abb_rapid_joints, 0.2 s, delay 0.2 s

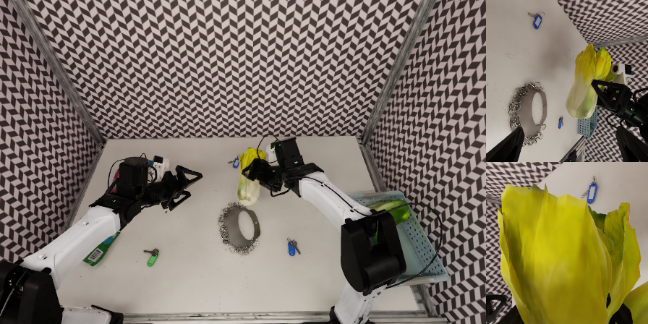R joints 20 100 76 -22 -24 41, 422 -78 164, 46 59 -66, 0 -74 -67, 66. L joints -16 80 55 -8 35 -57, 361 106 205, 50 -74 -45, 8 -48 87, 93. Camera -109 -48 883, 64 0 -77, -1 -100 -1
T_ROB_R: MoveAbsJ [19.9,99.8,76.4,-21.9,-24.0,40.8], vmax, fine, tool0;
T_ROB_R: g_MoveTo 66.1;
T_ROB_L: MoveAbsJ [-16.1,79.9,55.3,-8.2,34.7,-57.5], vmax, fine, tool0;
T_ROB_L: g_MoveTo 93.2;

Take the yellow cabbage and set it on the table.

T_ROB_R: MoveAbsJ [22.1,107.2,86.5,-21.1,-32.1,47.8], vmax, fine, tool0;
T_ROB_R: g_MoveTo 53.3;
T_ROB_L: MoveAbsJ [-17.5,82.7,60.2,-13.0,39.1,-62.2], vmax, fine, tool0;
